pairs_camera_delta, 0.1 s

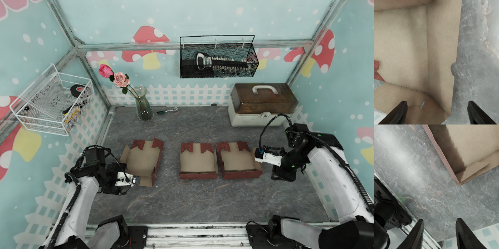R 357 198 651, -9 61 79, 49 -66 57, 40. L -287 242 719, 14 34 93, -10 94 -32, 74. Camera 797, 0 -62 -78

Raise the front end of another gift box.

R: position x=+1 y=-6 z=+3 rotation rx=+1.5 ry=+0.0 rz=+0.0 grip=+1 | L: position x=+0 y=+0 z=+0 rotation rx=+0.0 ry=+0.0 rz=+0.0 grip=+1
